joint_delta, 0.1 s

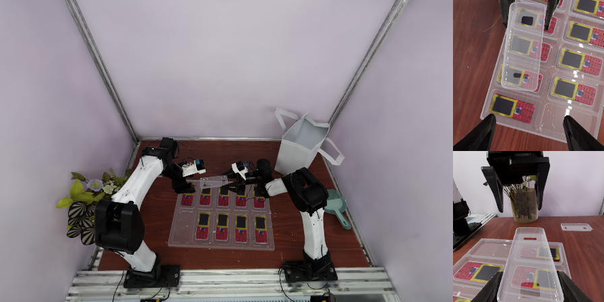R joints 25 123 58 64 -71 2, 343 27 140, -10 99 -3, 99 10 -7, 54. L joints -9 94 82 -67 30 67, 312 166 180, 8 -51 -86, -98 -18 1, 74. Camera -127 56 903, 65 -5 -76, -4 -100 3

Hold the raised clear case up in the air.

R451452455505465483459 L501484479531495445489
